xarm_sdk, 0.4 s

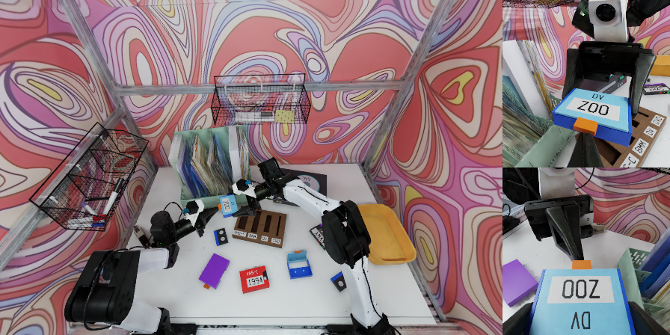R 372 95 183, -21 92 -34, 95 28 16, 79. L 345 161 184, 57 -82 -2, -81 -56 -17, 0. Camera -89 3 843, 70 3 -71, 1 -100 -3
right.set_servo_cartesian([372.2, 95.4, 183.4, 155.2, -68.1, 129.6])
right.set_gripper_position(744)
left.set_servo_cartesian([345.0, 160.9, 183.8, -98.0, -80.2, -137.0])
left.set_gripper_position(0)

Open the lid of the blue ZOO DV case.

right.set_servo_cartesian([372.2, 95.5, 183.2, 155.2, -68.1, 129.6])
right.set_gripper_position(354)
left.set_servo_cartesian([351.5, 140.4, 206.6, -98.4, -79.8, -136.5])
